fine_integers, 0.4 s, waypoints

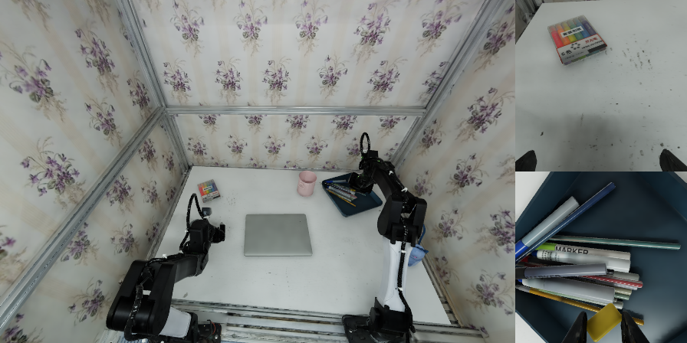R 535 -401 77, 35 0 -94, -49 -85 -18, 27. L 376 270 76, 86 0 -51, -4 -100 -7, 95. Camera -91 62 862, 70 0 -71, -3 -100 -3
53502,-40104,7713,-28901,8184,-5246,2683,37573,26976,7607,-26961,978,-15307,9460

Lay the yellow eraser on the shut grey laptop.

53660,-40141,8522,-28873,8159,-5476,2486,37580,26977,7623,-26958,977,-15314,9460
